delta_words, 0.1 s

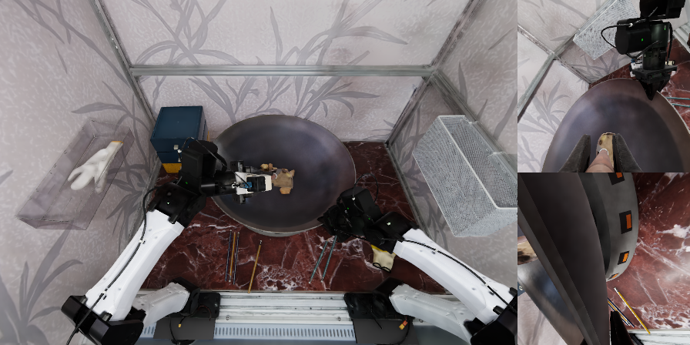R 200 718 341, -46 78 43, 36 61 -71, 6. L 19 495 351, 91 29 29, 5 63 -78, 19. Camera 881, -1 80 60, 100 1 0

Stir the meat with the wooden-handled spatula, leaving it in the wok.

R right 0 tipaway 0 close 6 L down 2 near 1 tipnear 1 close 19
